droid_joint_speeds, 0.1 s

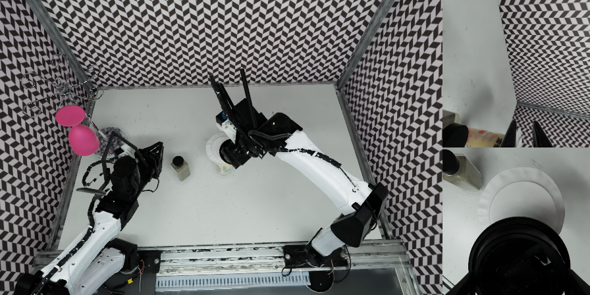R joints 42 93 97 -69 0 -1, 281 -51 234, 31 27 -91, 68 -73 1, 70. L joints -19 52 24 14 0 -90, 320 191 200, 91 -32 -26, 25 -8 97, 14. Camera -88 5 927, 48 -1 -88, -3 -100 0

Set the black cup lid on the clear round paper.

[0.02, -0.03, -0.03, 0.03, 0.04, 0.01, 0.29, 0.01, 0.01, 0.00, -0.01, 0.03, -0.01, 0.85]
